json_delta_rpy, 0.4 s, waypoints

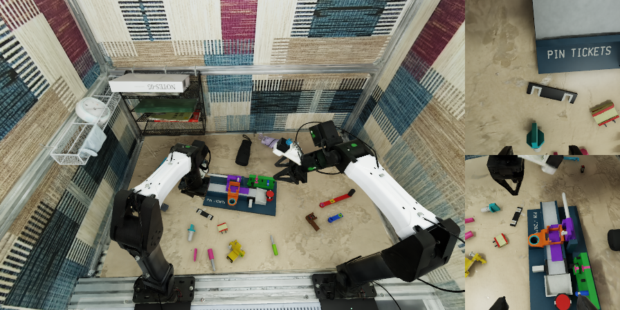R 299 -85 274, 17 76 -62, 97 -25 -5, 52. L 295 201 124, -4 -3 -100, -23 -97 4, 39. Camera -109 69 863, 63 0 -78, -2 -100 -1

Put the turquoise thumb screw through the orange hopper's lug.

{"right": {"position": {"x": -16.7, "y": 2.4, "z": 9.0}, "rotation": {"roll": -4.2, "pitch": -0.2, "yaw": 4.6}, "grip": 0.59}, "left": {"position": {"x": -44.0, "y": 32.1, "z": -15.4}, "rotation": {"roll": -5.8, "pitch": 11.4, "yaw": -1.0}, "grip": 0.32}}
